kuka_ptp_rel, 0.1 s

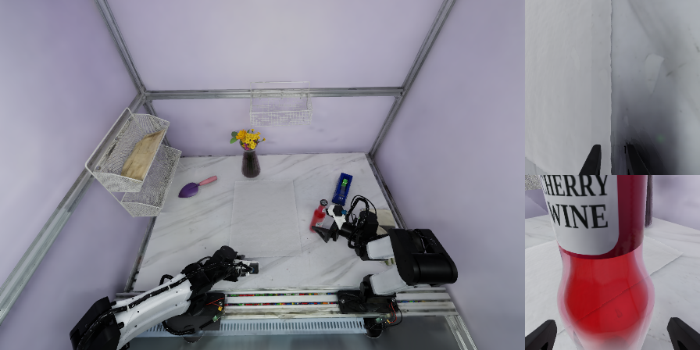R joints -2 86 11 52 -54 -18, 283 -174 88, 56 80 -23, 82 -58 -2, 93. L joints -50 40 6 -14 -5 50, 149 147 19, 50 -46 -73, -83 -2 -56, 21. Camera -146 61 888, 65 0 -76, -2 -100 -1

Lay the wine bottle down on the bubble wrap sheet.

R: PTP_REL {A1 0.25, A2 -0.26, A3 -0.31, A4 0.14, A5 0.21, A6 0.20}
R: GRIP(51.6)
L: GRIP(20.3)
